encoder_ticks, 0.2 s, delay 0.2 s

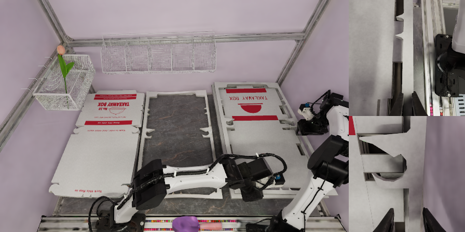R joints -26 126 116 -71 -6 -32, 424 -497 109, 18 2 -98, 9 -100 0, 40. L joints -74 121 103 -37 9 7, 128 -228 131, 0 -59 -80, -99 -9 7, 13. Camera -93 46 876, 60 8 -79, 9 -100 -3
1751,3481,3369,1236,1983,1686,40,1207,3421,3223,1631,2151,2128,13

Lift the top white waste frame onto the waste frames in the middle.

1752,3479,3368,1237,1983,1687,0,1205,3421,3224,1628,2148,2129,0
